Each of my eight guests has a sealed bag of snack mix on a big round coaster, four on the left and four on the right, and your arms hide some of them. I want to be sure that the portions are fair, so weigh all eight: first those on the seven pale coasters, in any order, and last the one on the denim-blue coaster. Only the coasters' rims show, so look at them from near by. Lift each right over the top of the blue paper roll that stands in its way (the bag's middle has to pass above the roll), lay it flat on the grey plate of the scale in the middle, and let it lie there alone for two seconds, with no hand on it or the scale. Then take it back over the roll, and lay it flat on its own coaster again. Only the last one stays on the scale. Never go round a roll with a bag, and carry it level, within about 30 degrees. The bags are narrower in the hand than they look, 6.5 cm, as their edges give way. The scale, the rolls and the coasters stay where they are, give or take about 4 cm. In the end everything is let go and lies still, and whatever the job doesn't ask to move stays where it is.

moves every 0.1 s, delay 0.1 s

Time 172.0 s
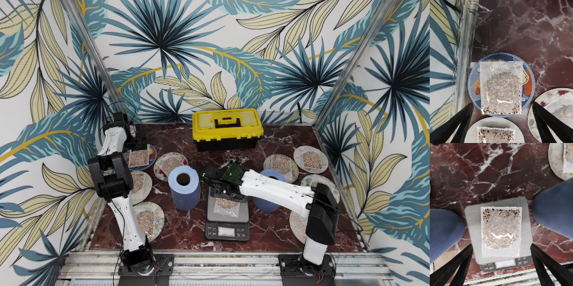C551 R517691337507594533598499482093 L401704401494594532598500520093

hold
hold
hold
R500514501
R500525502
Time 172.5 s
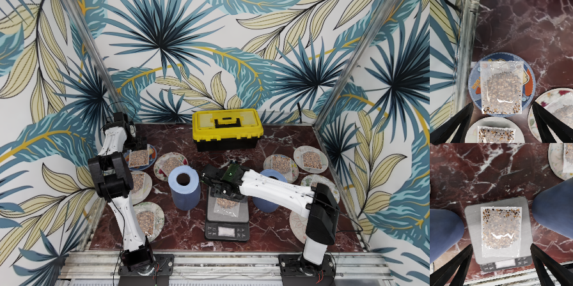C551 R517691337507594533598499482093 L401704401494594532598500520093

R500533502
R499525503
R497521504
R496518504
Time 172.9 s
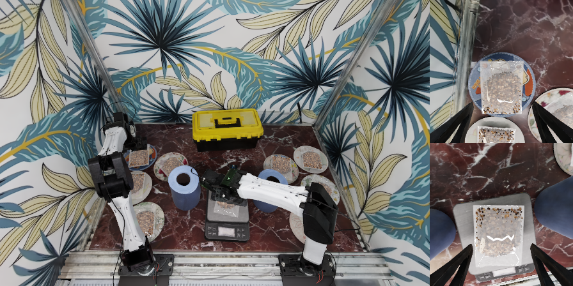C551 R518699336508594532598497482093 L401704401494594532598500520093

R498519503
R499518503
R499517503
R500515503
